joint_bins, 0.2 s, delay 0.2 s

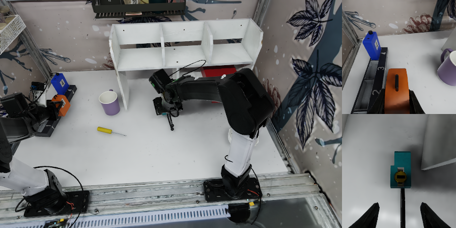R joints 38 98 65 -30 14 25, 345 -91 85, 50 9 -86, 18 -98 1, 61. L joints 23 80 28 25 30 14, 372 372 128, 90 -15 -40, -16 -99 0, 28. Camera -227 -69 712, 65 -5 -76, -8 -100 -1

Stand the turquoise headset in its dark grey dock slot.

128 128 128 128 128 128 153 130 132 131 126 128 126 0
